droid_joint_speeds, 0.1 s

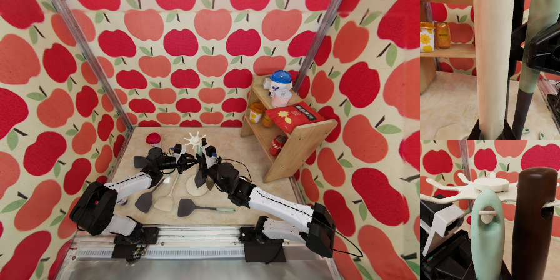R joints 56 64 45 17 20 4, 260 -7 333, 79 61 -4, 61 -79 -6, 16. L joints -25 85 39 45 55 -4, 280 13 262, 14 -99 0, -99 -14 5, 18. Camera -129 -48 903, 64 -1 -77, -1 -100 0

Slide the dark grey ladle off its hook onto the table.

[0.08, -0.14, 0.24, -0.68, 0.07, 0.13, 1.00, 0.00, 0.00, 0.00, 0.00, 0.00, 0.00, 0.86]
